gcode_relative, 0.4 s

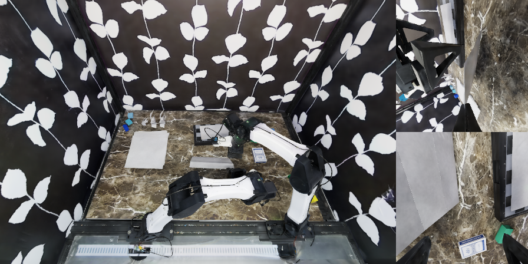R 347 -80 132, 23 4 -97, 97 -14 22, 87. L 219 -44 156, 83 23 -50, -52 2 -85, 0. Camera -134 115 885, 62 -2 -79, -2 -100 2

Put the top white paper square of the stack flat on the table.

T1 G91 G1 X0.0 Y0.0 Z0.0 A0.0 B0.0 C0.0 S88.1
T2 G91 G1 X-25.1 Y-21.2 Z-44.4 A0.1 B0.8 C0.0 S0.0
